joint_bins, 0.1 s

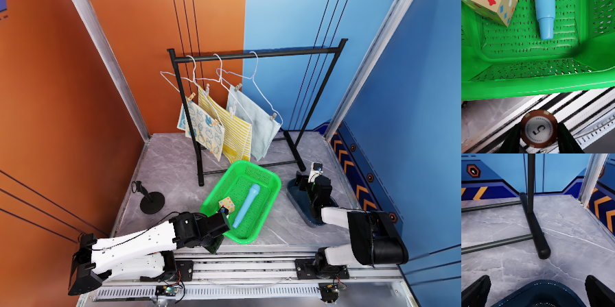R joints 1 83 21 42 9 3, 378 -323 108, 94 -14 -32, -15 -99 1, 93. L joints -69 59 47 -62 -7 -34, 89 116 113, 20 -22 -95, -58 -81 6, 38. Camera -129 54 877, 64 -1 -77, -1 -100 0

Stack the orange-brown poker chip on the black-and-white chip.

128 128 128 128 128 128 255 141 121 124 127 127 133 89
